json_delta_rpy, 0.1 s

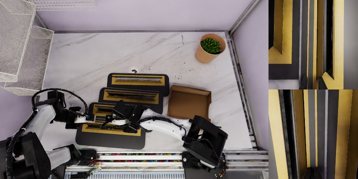R 161 60 20, 0 24 -97, 100 -6 -1, 7. L 171 270 27, -3 -46 -89, -100 4 1, 11. Camera 40 24 863, 34 0 -94, 2 -100 0

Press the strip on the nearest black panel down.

{"right": {"grip": 0.02}}
